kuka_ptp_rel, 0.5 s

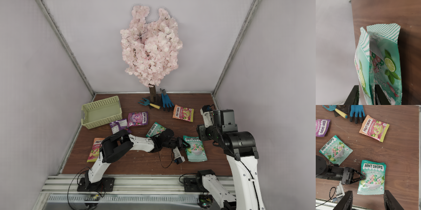R joints 6 52 84 -83 -2 -3, 191 -278 311, 61 11 -78, 16 -99 -1, 46. L joints -63 128 75 28 25 103, 203 -245 62, -1 -92 -39, 2 39 -92, 23. Camera -125 -71 871, 65 2 -76, 1 -100 -2

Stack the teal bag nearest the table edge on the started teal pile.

R: GRIP(46.4)
L: PTP_REL {A1 1.80, A2 -4.29, A3 -7.94, A4 3.11, A5 1.58, A6 0.98}
L: GRIP(28.0)
